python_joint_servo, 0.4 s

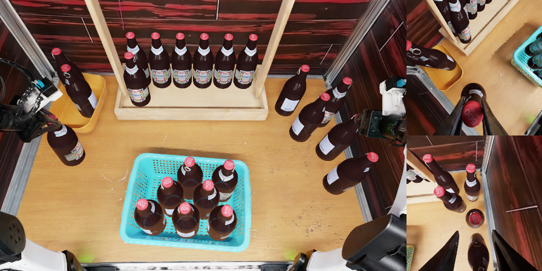R joints -34 91 90 -52 -18 -23, 370 -487 265, 64 -6 -77, -9 -100 0, 57. L joints 22 97 99 -74 32 66, 368 357 258, 43 -38 -82, -73 -68 -8, 29. Camera -7 -12 867, 48 -4 -88, -1 -100 3
right.servo_j([-0.595, 1.586, 1.576, -0.913, -0.313, -0.393])
right.gripper.move(0.057)
left.servo_j([0.380, 1.689, 1.727, -1.286, 0.556, 1.144])
left.gripper.move(0.029)

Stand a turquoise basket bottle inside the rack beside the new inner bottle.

left.servo_j([0.382, 1.731, 1.766, -1.338, 0.671, 1.170])
left.gripper.move(0.000)
